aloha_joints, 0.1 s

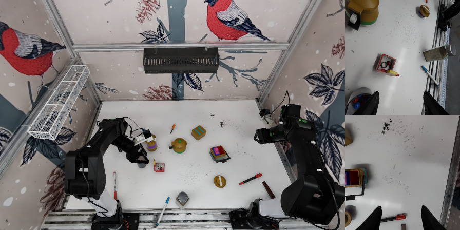R joints -18 81 76 -62 -11 -26, 312 -375 189, 41 7 -91, 17 -99 0, 53. L joints -1 96 70 -77 44 65, 243 179 135, -20 -68 -70, -82 -28 50, 61. Camera -119 49 883, 64 0 -77, -1 -100 -1
[-0.015, 1.668, 1.214, -1.344, 0.772, 1.139, 0.67, -0.323, 1.412, 1.320, -1.081, -0.188, -0.456, 0.58]

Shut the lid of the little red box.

[0.097, 1.604, 1.009, -1.149, 1.023, 1.624, 0.68, -0.323, 1.412, 1.320, -1.081, -0.188, -0.456, 0.57]
